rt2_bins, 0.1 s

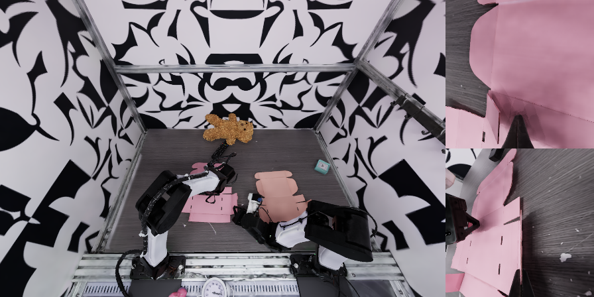R 218 -1 23, 72 46 -52, -3 -73 -69, 1. L 319 151 19, 34 38 -86, 9 -92 -38, 0. Camera -48 65 802, 62 -1 -78, -1 -100 0

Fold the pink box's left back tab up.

0 128 128 128 128 128 128 255 129 132 133 127 127 128 255
